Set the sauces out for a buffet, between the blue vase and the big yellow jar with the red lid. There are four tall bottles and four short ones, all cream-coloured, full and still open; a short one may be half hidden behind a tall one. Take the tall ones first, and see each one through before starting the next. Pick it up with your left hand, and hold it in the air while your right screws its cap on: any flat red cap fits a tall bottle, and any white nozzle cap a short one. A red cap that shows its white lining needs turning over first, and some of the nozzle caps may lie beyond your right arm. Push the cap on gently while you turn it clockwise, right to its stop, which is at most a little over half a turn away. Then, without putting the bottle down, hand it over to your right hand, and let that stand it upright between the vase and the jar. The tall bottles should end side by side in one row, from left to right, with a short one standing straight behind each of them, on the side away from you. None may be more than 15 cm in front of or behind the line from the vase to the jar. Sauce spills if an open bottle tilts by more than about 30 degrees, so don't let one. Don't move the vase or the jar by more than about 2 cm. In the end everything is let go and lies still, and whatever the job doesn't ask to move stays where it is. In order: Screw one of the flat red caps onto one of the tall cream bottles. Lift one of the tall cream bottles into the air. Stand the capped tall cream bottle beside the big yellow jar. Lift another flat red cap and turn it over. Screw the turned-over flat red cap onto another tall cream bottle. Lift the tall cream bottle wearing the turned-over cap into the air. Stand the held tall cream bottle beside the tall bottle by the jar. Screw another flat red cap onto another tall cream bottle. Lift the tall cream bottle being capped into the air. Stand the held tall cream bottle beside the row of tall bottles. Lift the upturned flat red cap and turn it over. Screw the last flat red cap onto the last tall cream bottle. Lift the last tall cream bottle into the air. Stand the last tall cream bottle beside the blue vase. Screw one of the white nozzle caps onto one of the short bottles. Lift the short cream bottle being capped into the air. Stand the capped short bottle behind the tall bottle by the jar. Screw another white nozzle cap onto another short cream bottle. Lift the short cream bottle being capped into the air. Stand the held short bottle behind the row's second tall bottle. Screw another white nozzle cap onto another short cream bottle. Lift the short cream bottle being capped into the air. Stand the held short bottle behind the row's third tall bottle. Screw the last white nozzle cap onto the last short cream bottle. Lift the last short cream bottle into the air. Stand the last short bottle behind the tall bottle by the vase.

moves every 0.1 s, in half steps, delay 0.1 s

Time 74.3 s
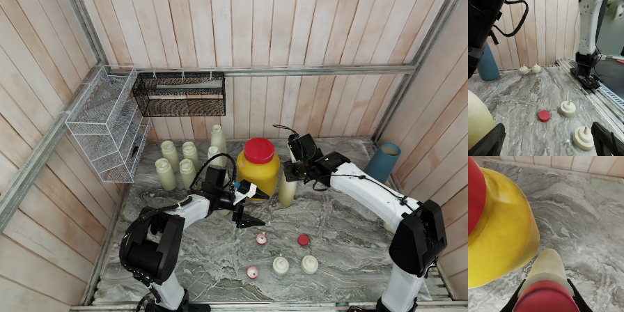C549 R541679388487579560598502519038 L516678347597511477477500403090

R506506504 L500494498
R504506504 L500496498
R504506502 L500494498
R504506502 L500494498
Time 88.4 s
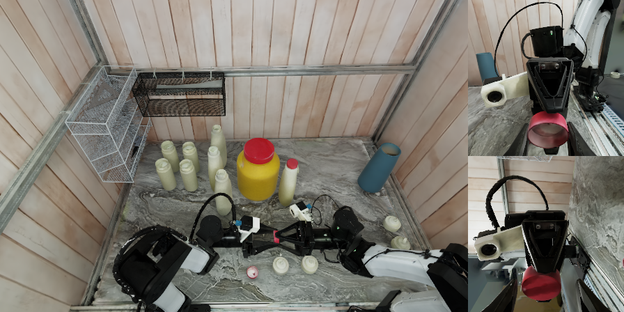C549 R520678324400507504507600503061 L522677325600494496496504400038

R498490504
R498492504
R498492504
R498492504
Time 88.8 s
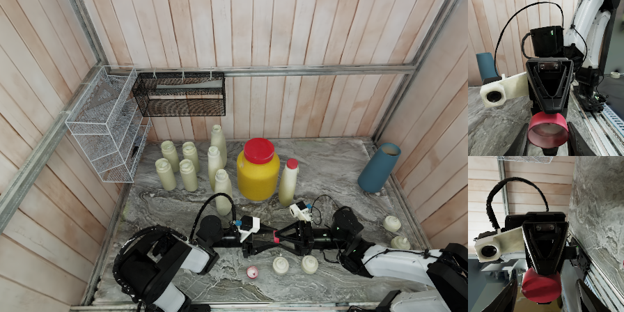C549 R520678325400507505507600503061 L522677325600494496496504400038

R500494502
R500496502
hold
hold
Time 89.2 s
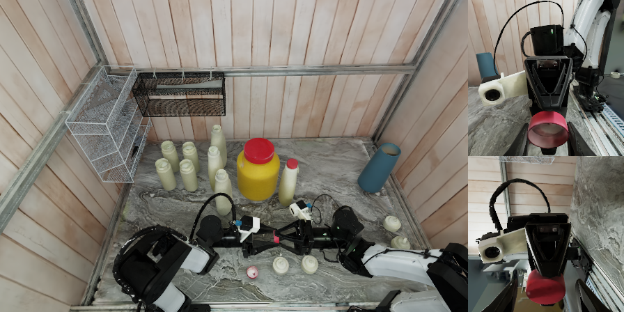C549 R520677325400506505506600503061 L522677325600494496496504400038

hold
R500500500500498500460
R500500500500498500460
R500500500500498500460
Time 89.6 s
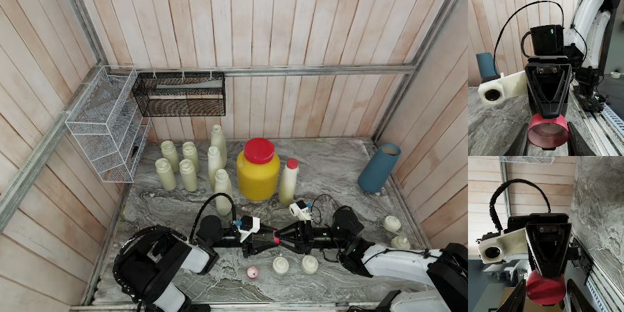C549 R520677325400506505506600503038 L522677325600494496496504400038

R502500498500498500463
R502500498500498500463
R500500498500498500463
L500500500500500500519
L500500498500500500519
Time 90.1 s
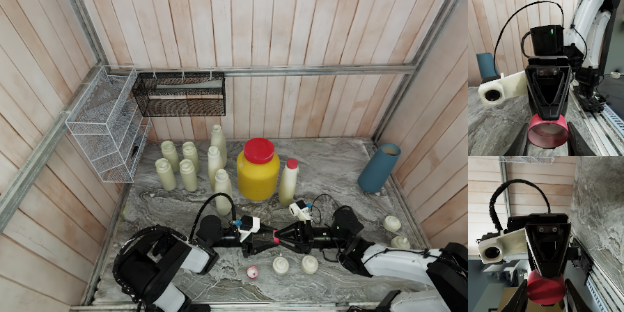C549 R520677325400506505506600503038 L522677325600494496496504400038

L500500500500500500517
hold
hold
hold
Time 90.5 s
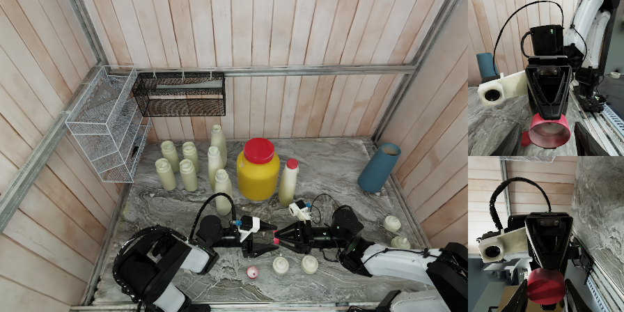C549 R519677325400505504506600503038 L522677325600494496496504400055

L484500491500506500500
L465498484502510498500
L422510512496486502500
L388526537490462504500
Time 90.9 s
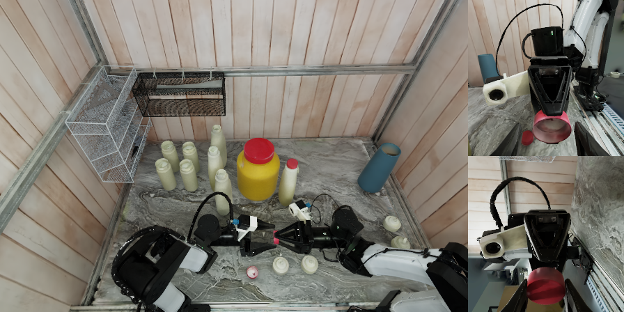C549 R519677325400505504506600503038 L517677327600493498498505400055

L365532571486428507500
L366538591484408509500
L375542600485396513507
L377552612483390515507
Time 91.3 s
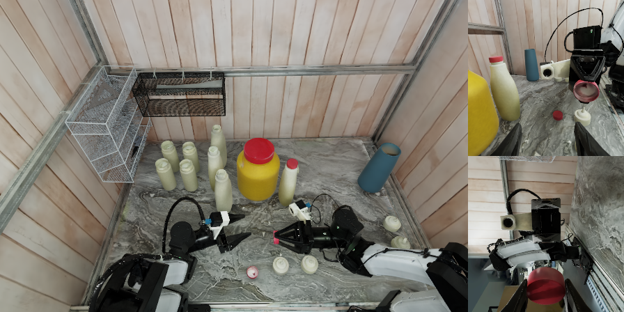C549 R519677325400505504506600503038 L498677337594493533534505406056

L379568610475392517516
L379584604467392518513
L394596581465406516515
L409600564465418514509
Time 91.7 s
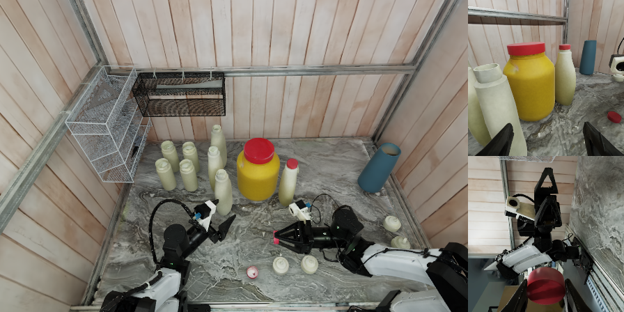C549 R519677325400505504506600503038 L482680353566500575575504434075

L438606541465442512505
L459600526469458512500
L475578511476474509500
L484550503486484505500
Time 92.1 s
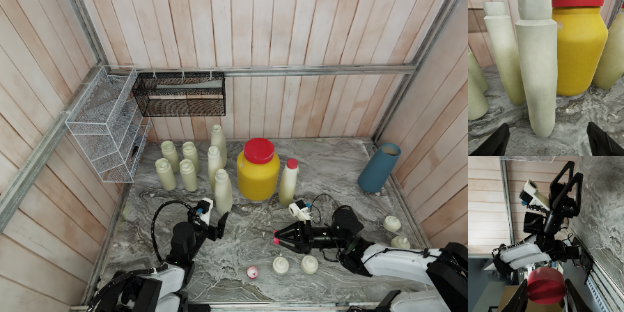C549 R519677325400505504506600503038 L474697360541523588591501458081

L488522499496490500500
L494508496
L496502494
L498502494
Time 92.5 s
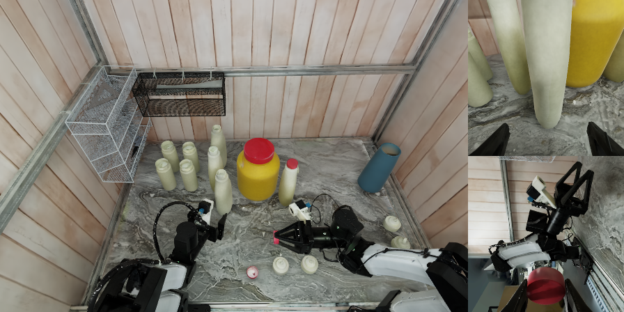C549 R519677325400505504506600503038 L473699361537525589592502461081

L498504494
L498504494
L500504494
hold
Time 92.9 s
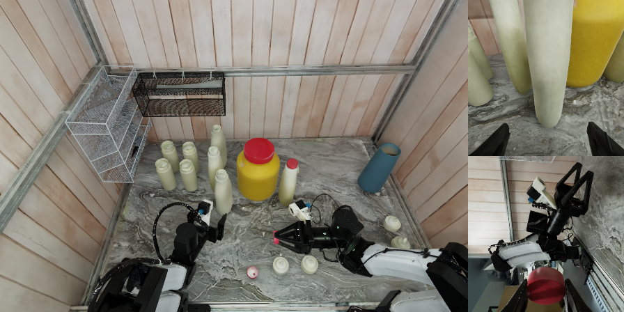C549 R519677325400505504506600503038 L473700360537525590592501462081

hold
hold
hold
hold
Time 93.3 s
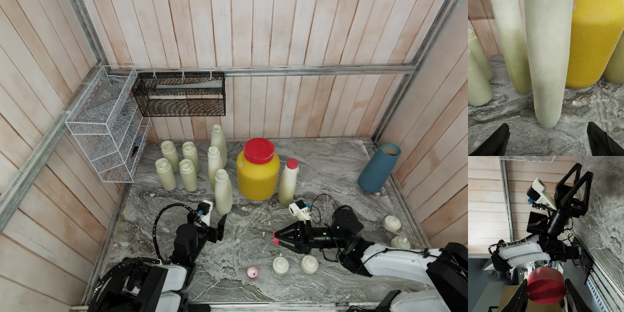C549 R519677325400505504506600503038 L473699360537524590593501462081

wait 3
L502490508506500498500
L507478518512500495500
L516474537518500493500
L523464557524500491500
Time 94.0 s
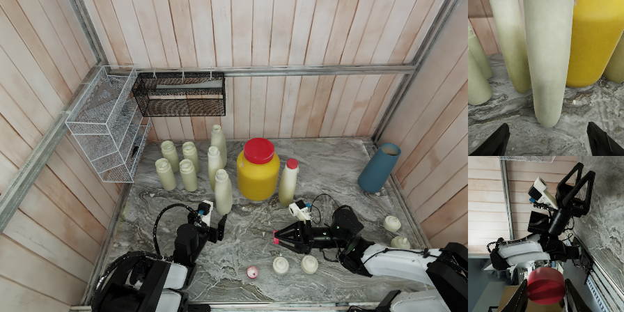C549 R519677325400505504506600503038 L474701361537524590592500462081

L532464577526500491500
L534456588529500489500
L532456583529500489500
L527464571526500491500
